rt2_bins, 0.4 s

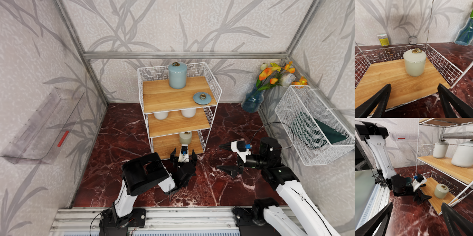R 188 -124 248, 26 94 -21, 96 -27 -1, 94. L 303 20 81, 97 -10 -21, -10 -100 -1, 91. Camera -118 66 880, 63 -1 -77, -1 -100 1

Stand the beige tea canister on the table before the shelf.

0 128 128 128 128 128 128 0 128 128 128 128 128 128 8
